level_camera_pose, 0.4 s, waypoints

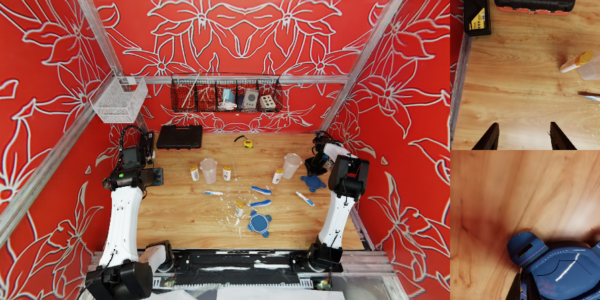R 468 854 543, -1 100 -1, 35 -1 -94, 8. L -289 644 400, -6 83 55, 100 1 10, 51. Camera 873, 0 76 65, 100 0 0
R617714386499600499535499406008 L428661350494583555600501510051

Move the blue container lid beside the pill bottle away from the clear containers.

R617713387500600500534500406025 L428661350494583555600501510052
